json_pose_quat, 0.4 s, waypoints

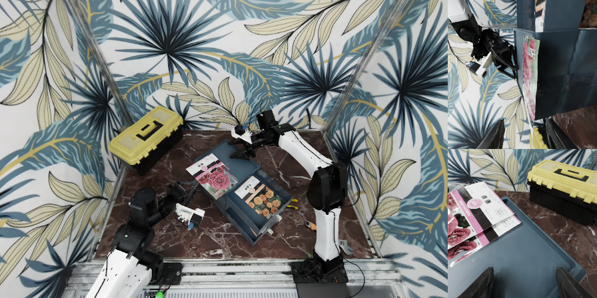R 413 15 237, -5 90 -44, 100 6 2, 69. L 223 155 263, 70 -68 -24, -16 18 -97, 43. Camera -114 62 894, 63 -2 -78, -1 -100 1
{"right": {"position": [0.413, 0.015, 0.237], "rotation": [0.379, -0.576, -0.623, -0.370], "gripper": 0.069}, "left": {"position": [0.223, 0.155, 0.263], "rotation": [0.243, -0.301, 0.728, -0.566], "gripper": 0.043}}

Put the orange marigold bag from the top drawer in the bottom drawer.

{"right": {"position": [0.417, 0.014, 0.222], "rotation": [0.372, -0.592, -0.620, -0.357]}, "left": {"position": [0.187, 0.105, 0.262], "rotation": [0.120, -0.299, 0.812, -0.486], "gripper": 0.053}}
